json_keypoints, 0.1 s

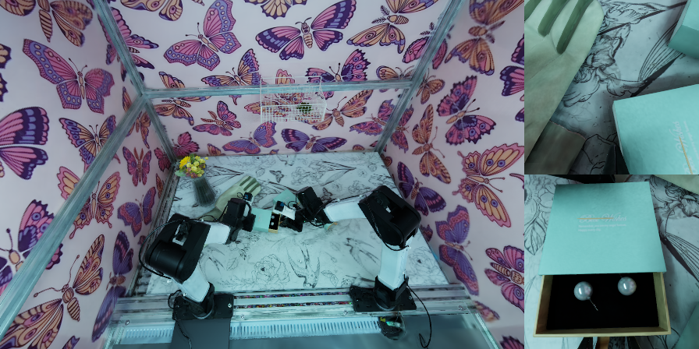R 306 7 25, 17 67 -72, 97 -25 -1, 27. L 338 155 34, 64 -28 -72, -41 -91 0, 0. Camera -148 90 872, 65 0 -76, -3 -100 -2
{"right": {"points": [285.4, -73.7, 111.3, 283.0, 13.3, 25.4, 328.6, 1.3, 24.9]}, "left": {"points": [261.5, 188.5, 120.2, 334.0, 145.4, 34.3, 342.2, 163.7, 34.3]}}

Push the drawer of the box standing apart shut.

{"right": {"points": [291.8, -43.3, 109.4, 290.2, 42.9, 22.7, 335.6, 30.0, 21.8]}, "left": {"points": [263.4, 187.7, 120.1, 336.0, 144.4, 34.3, 344.1, 162.7, 34.4]}}
